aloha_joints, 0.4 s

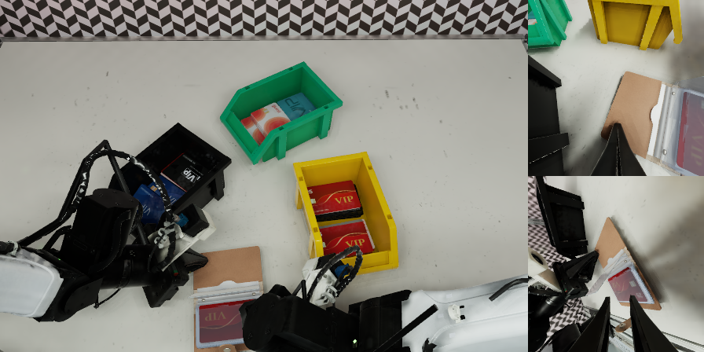R joints 81 81 33 -1 24 109, 119 12 57, 50 51 -70, -40 -59 -71, 23. L joints -31 80 14 23 25 23, 218 97 16, 35 -69 -63, -89 -45 -1, 0. Camera -122 -3 715, 58 0 -81, 0 -100 0
[-0.537, 1.400, 0.242, 0.399, 0.430, 0.409, 0.00, 1.413, 1.419, 0.572, -0.022, 0.422, 1.910, 0.24]

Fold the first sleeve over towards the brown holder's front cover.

[-0.540, 1.405, 0.236, 0.386, 0.422, 0.401, 0.00, 1.412, 1.416, 0.564, -0.022, 0.400, 1.907, 0.24]
